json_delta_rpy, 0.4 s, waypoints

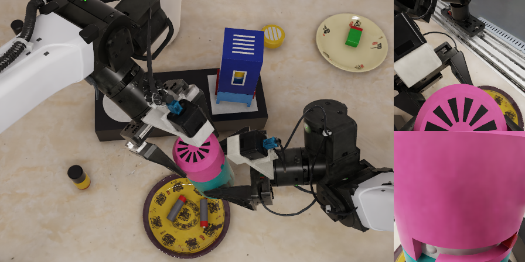R 216 -41 128, 2 97 -24, 100 -2 1, 66. L 222 -9 202, -46 -67 -58, -77 63 -12, 66. Camera 3 -2 745, 41 -2 -91, -1 -100 2

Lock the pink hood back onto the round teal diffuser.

{"right": {"position": {"x": -5.6, "y": -2.5, "z": -7.4}, "rotation": {"roll": -0.4, "pitch": 1.6, "yaw": 0.8}, "grip": 0.26}, "left": {"position": {"x": -6.2, "y": 0.7, "z": 6.0}, "rotation": {"roll": -0.2, "pitch": 1.9, "yaw": -0.1}, "grip": 0.27}}
